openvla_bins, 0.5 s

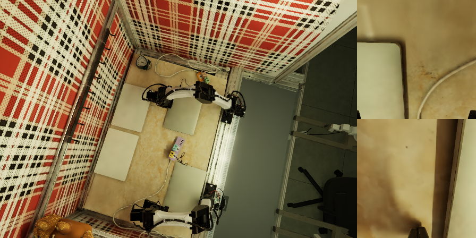R -86 -94 1426, 3 20 98, 96 27 -8, 3. L -126 510 1213, 6 18 98, -95 -28 11, 92. Camera 1406, 0 -17 -98

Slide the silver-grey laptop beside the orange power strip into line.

137 130 128 128 129 127 9 128 128 128 128 128 128 255
